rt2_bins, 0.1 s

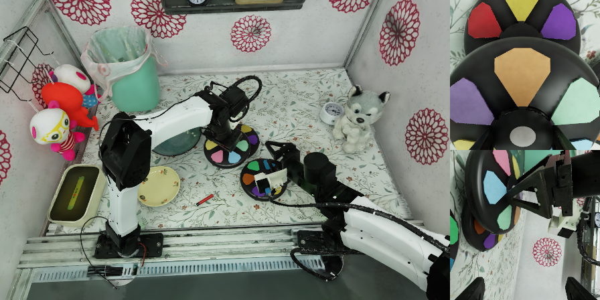R 228 -128 153, 76 59 -27, 21 16 96, 71. L 305 6 101, 20 -12 -97, -58 -81 -2, 52. Camera -198 -1 832, 55 1 -84, -1 -100 -2

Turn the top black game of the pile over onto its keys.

0 128 128 128 128 128 128 60 128 128 128 128 128 128 171
